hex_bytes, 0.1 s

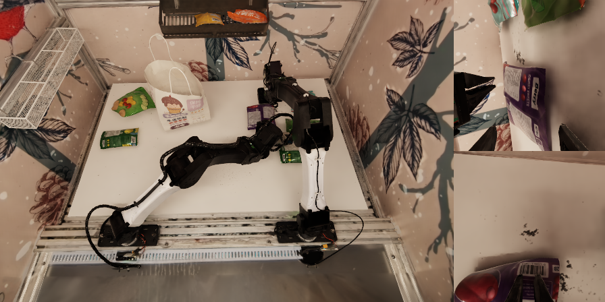R 163 790 759, -7 83 56, 99 0 12, 13. L 149 811 610, 20 41 89, -4 91 -41, 60. Camera 855, -1 85 52, 100 2 0

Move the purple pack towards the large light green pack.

7FC804806800800800DE9800800800800800800586
